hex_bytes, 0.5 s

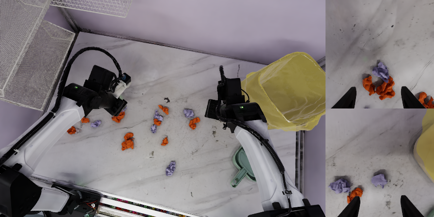R 214 675 174, 7 95 29, 98 -1 -21, 59. L -184 683 212, 16 96 23, 77 2 -64, 60. Camera 770, 0 97 26, 100 0 0

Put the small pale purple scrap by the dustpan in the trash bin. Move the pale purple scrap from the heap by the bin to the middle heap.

8028017FA7F38077F45CA8038017FA7FA80580A59E
